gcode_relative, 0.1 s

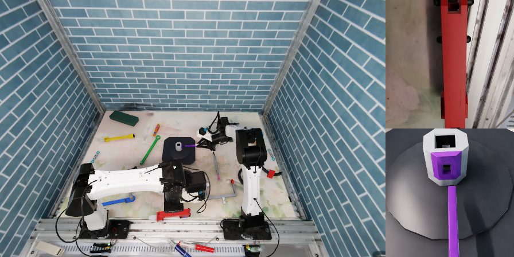R 420 -104 53, -1 87 -50, 100 1 -1, 12. L 62 6 154, -3 9 -100, -99 -12 2, 45. Camera -151 -63 861, 65 -1 -76, 0 -100 1

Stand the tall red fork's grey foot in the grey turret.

T1 G91 G1 X0.0 Y0.0 Z0.0 A0.0 B0.0 C0.0 S0.0
T2 G91 G1 X-0.3 Y-0.2 Z0.5 A0.0 B0.0 C0.0 S44.8
